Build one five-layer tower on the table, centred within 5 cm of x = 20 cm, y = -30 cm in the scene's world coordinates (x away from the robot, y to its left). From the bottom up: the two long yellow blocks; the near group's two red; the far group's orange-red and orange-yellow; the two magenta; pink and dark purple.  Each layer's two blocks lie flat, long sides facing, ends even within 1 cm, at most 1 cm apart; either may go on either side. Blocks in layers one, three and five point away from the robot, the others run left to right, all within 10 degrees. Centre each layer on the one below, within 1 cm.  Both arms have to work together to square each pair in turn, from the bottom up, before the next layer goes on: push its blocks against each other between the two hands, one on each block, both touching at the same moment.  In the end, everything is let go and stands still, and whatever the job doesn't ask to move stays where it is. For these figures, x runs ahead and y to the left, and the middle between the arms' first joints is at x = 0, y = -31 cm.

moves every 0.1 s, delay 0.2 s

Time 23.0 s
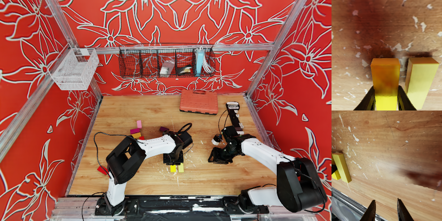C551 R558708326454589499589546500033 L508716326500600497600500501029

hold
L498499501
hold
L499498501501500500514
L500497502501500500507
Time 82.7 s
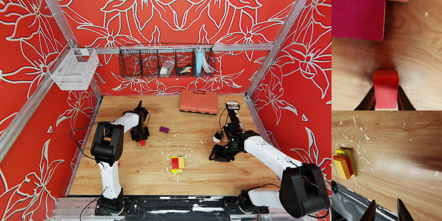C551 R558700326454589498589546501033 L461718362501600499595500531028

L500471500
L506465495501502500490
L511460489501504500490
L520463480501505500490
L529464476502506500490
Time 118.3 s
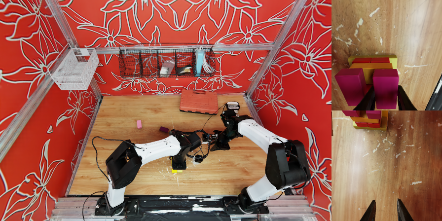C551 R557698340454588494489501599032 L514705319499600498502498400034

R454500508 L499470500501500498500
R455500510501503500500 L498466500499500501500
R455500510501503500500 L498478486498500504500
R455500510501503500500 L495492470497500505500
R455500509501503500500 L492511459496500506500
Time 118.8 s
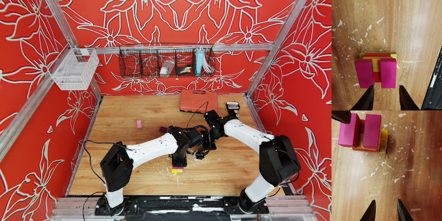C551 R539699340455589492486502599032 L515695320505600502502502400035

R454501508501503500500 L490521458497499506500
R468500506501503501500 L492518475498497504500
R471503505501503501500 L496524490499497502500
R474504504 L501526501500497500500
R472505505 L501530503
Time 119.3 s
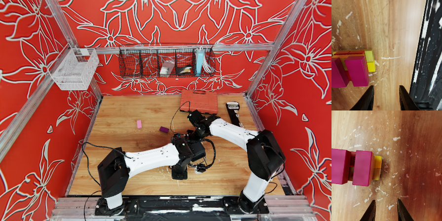C551 R524700341455589492487502599032 L513697306499600499499498400035

R477503504 L501523503
R481504502 L502517504
R484505503 L501513503
R484506502 L499512502
R484506501 L498512502499498502500
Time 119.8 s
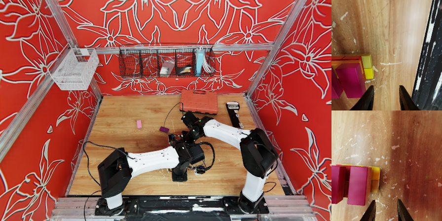C551 R517703342456589492489503599032 L514702306501600500499500400035

R485504502 L497512501499498503500
R486504502503499501500 L497511501498499503500
R486504502503499501500 L497509501
R486504502 L498505501
R488502503
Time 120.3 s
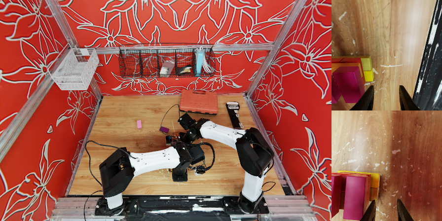C551 R514705341456589492489503599032 L514704306500600499501499400035

R490500503
R492499503
R493498503
R493498502
R493498502
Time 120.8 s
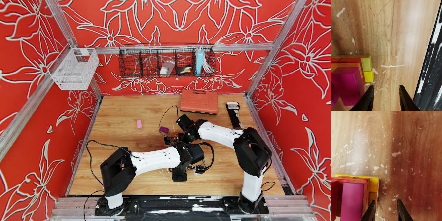C551 R512706341456590493489503599032 L514705307499600499501499400035

R494499502
R496500502
hold
hold
hold
hold
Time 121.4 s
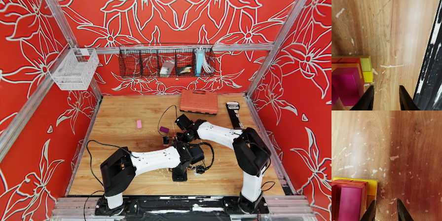C551 R510706342455589494489501599032 L514705306499600498501498400035

R500500500500500500540 L500499500500500500540
R501500500500500500540 L500499500500500500540
R501500499500500500533 L500499500500500500529
R501500499500500500513 L500499500500500500508
R501500499499500500507 L500499500501500500505
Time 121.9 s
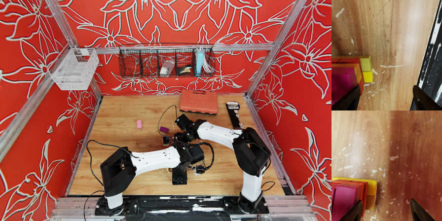C551 R510706342455589494489501599074 L514705306499600498501498400076

R502500497 L500499502
R502500497 L500499502
R501500497 L500499502
R501500497 L500499502
R501501497 L500499502
R500500500500500500500 L500500500500500500500
hold
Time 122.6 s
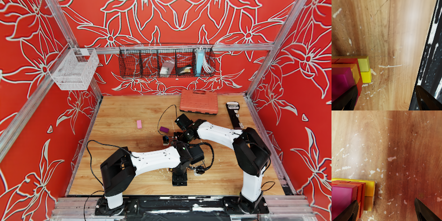C551 R510706343455589496489499599083 L514705306499600497501497400082

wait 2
R500499500500500500460 L500499500500500500464
R500498500500500500460 L500498500500500499464
R499487501503500502467 L501490499501500497481
R498475503505500505487 L501481498501500494500
R497464504504500504493 L501468498500500496500
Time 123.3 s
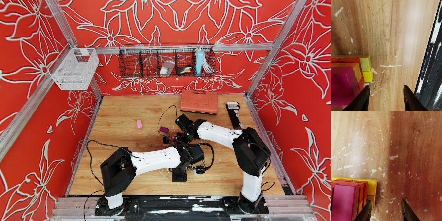C551 R510706342456589494489501599042 L513705306499600498501498400047

R497453504503500503500 L501457498499500498500
R510457505503500502500 L488460499498498499500
R527468502503500502500 L472469498498496500500
R543481495 L457482503497490501500
R550488492 L454488510497485501500
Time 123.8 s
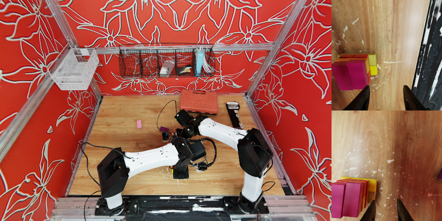C551 R510697343454589495489500599032 L514696308503600500502500400047

R543493489500503499500 L461494519498481500500
R535494488500506498500 L467497524498479499500
R527495489498513496500 L472499526499479498500
R524496491496519494500 L475500528499478497500
R524497493494524492500 L478500529500478496500
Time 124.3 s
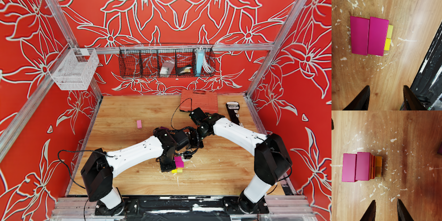C551 R526693340456589496494502600032 L499692316501600499523499403047

R525499495493527492500 L481500532501478496500
R527500494492528492500 L482500532501479496500
R528501490491527492500 L483502535502477496500
R526500488490527493500 L484503537502477496500
R526500491491529493500 L485504537501478496500
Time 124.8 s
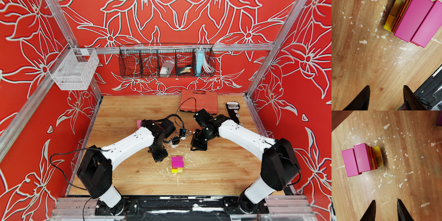C551 R533693338462592498522512597032 L488693328502600500549499413047

R526500492491529494500 L486502539502478496500
R526500492491529495500 L487500541502477496500
R525500492491529496500 L487500541503477496500
R524500492490529497500 L486501540503477496500
R523500491490529499500 L485501539503477496500
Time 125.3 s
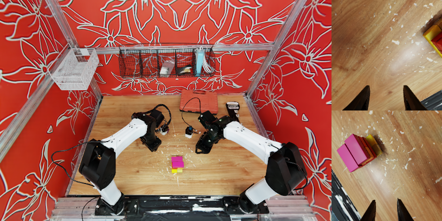C551 R540693334467594495552523582032 L479695342503600502572499431047

R522500491490528500500 L484501540503477497500
R521500489490528501500 L485501541503477497500
R519499490491528502500 L484501541503477497500
R518499489491528504500 L483502540503477497500
R517499490491528504500 L482502540503477498500
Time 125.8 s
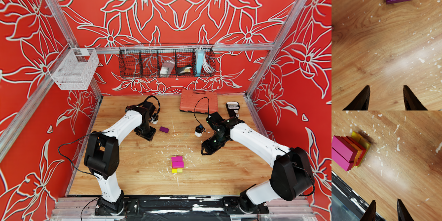C551 R548693331466594493577531556032 L471697357503600505589500454047

R517499490491527505500 L482502541503476498500
R516499491491527506500 L482502541503476498500
R516500490492527507500 L482502539502476498500
R515499490493527507500 L481503538501476498500
R510499493496519505500 L481504535501476499500
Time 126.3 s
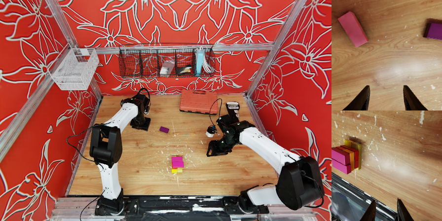C551 R555693328459591494589541521032 L463699373502600509598500481047

R504499498499511503500 L482505530500478499500
R501500500500505502500 L486504521499482499500
L489506516499484499500
R502502500 L491508512499486499500
R502502500 L492509511499487499500
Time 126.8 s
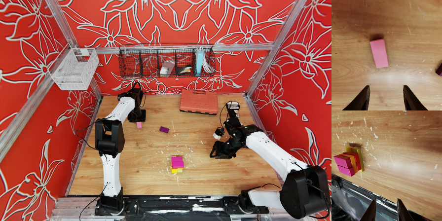C551 R557692326454589496589546501032 L456700387499599512600500506047

R502501501 L493509510499489499500
R501499503 L494508509500490499500
R501499503 L496505506500493500500
L497505505500495500500
L499507506500496499500
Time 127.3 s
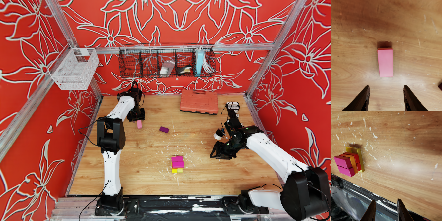C551 R558693326453588498589547500032 L453704390498599511598500518047

L499509505500497499500
L499510505
L499507505
L499506504
L499506503
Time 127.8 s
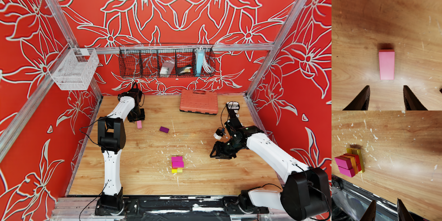C551 R558693326453588498588547501032 L453705391497599511598501520047

L499506502
L499506502
L499506502
L499505502
L500503501
hold
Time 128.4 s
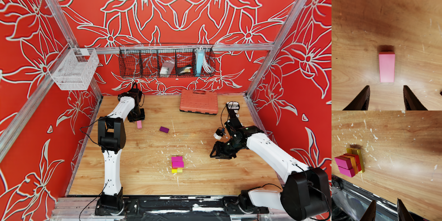C551 R558693326453588498588547501032 L453706391497599511598501521047

L502499501
hold
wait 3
L501507503501501500500
L501514506
L501516506
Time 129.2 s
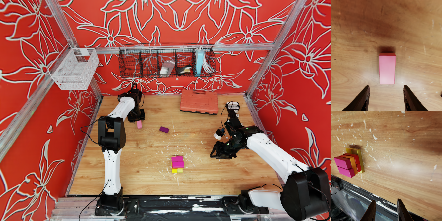C551 R558693326454589498589546501032 L453707392497599511598500522047

L500520503
L500520500
L500517499
L499516499
L500512499
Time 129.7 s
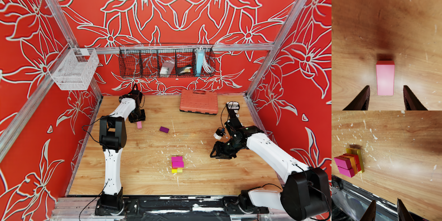C551 R558693326454589498589546501032 L453711394498599513597500522047

L499512499
L499513498
L499514498
L499514497
L499511497
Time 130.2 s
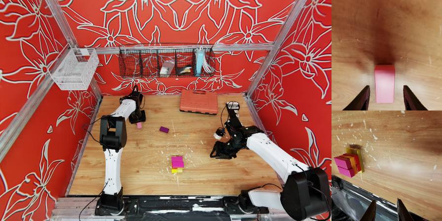C551 R558693326454589498589546501032 L453714394498599513597499522047

L499508497
L499506497
L499505497
L499506497
L499505497
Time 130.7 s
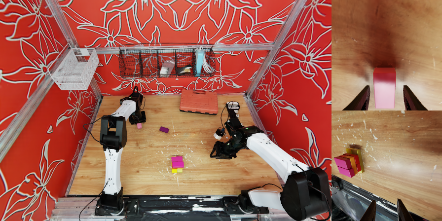C551 R558693326454589498589546501032 L453716394498599513597499522047

L499503498
L499502499
hold
hold
hold
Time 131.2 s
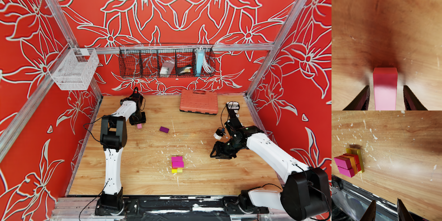C551 R558693326454589498589546501032 L453717394497599512598500522047

hold
hold
L500500500500500500468
L500501500500500500468
L500500500500500500482
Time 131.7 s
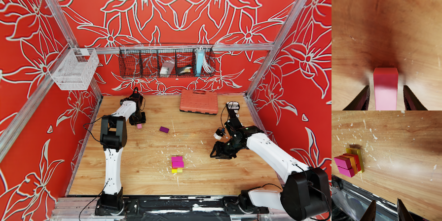C551 R558693326454589498589546501032 L453718394497599512598500522039

L500500500500500500487
L500494499499500500487
L500488497499500500487
L500479498
L500470500
L505462497501501500490
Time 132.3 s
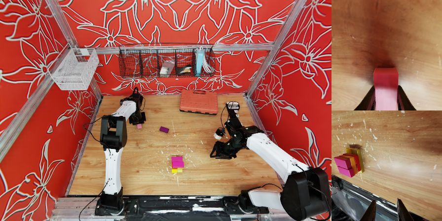C551 R558693326454589498589546501032 L452717393497599511598500522028

L510458491
L519462479501503500490
L526458473502503500490
L534459469504503499490
L535464467504502499490
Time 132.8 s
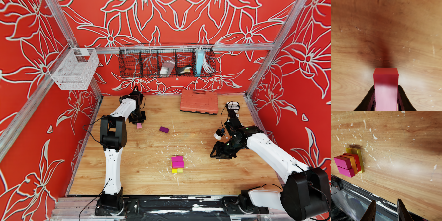C551 R558693326454589498589546501032 L454712390497600508598501520028

L533470467504501499490
L531474470504500499490
L531474472505499499490
L532473473506499499490
L531472472506499499490
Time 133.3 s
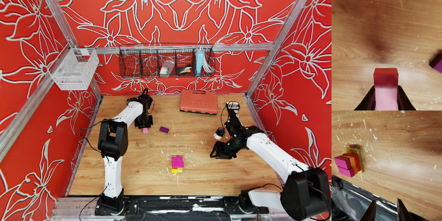C551 R558693326454589498589546501032 L467705376498600506599502513028

L531472472507499499490
L530473472506499499490
L529475472506499499490
L529475471505499500490
L528476469505499500490
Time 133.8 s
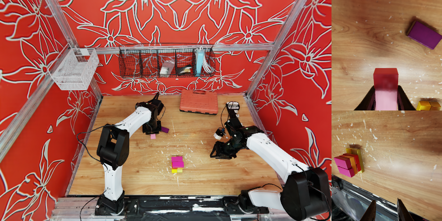C551 R558693326454589498589546501032 L480701364498600507600501509028

L527476468504499500490
L526477466504498500490
L525478466503498500490
L525479465503498500490
L524480465503498500490
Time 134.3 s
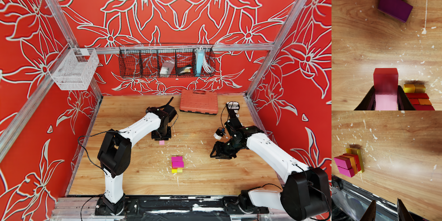C551 R558693326454589498589546501032 L494697352499600509600501505028

L524480465503498500490
L523481465503498500490
L524481466503498499490
L524482467504498499490
L526482469504498498490
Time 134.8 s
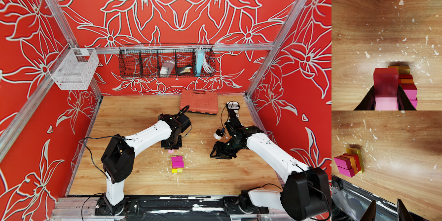C551 R558693326454589498589546501032 L506696339498600509600502501028

L517482480504497498490
L516487484504497498490
L514492486504497499490
L515496486504497499490
L512496489504498499490
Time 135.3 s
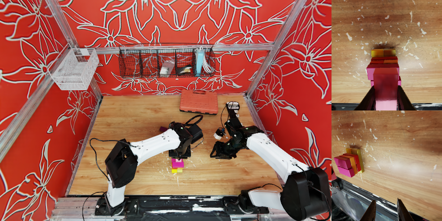C551 R558693326454589498589546501032 L515695328499600510600501499028

L507501494503498499490
L503505500503497500490
L501508501503497500490
L500509500502498501490
L500508500502498500490
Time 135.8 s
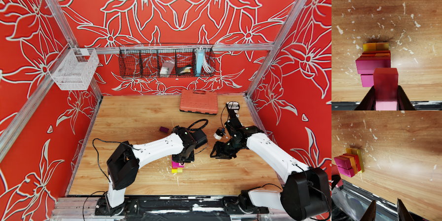C551 R558693326454589498589546501032 L519697324500599511600500498028

L501507500503498500490
L501507500503498500490
L501506500502498500490
L501503500
hold
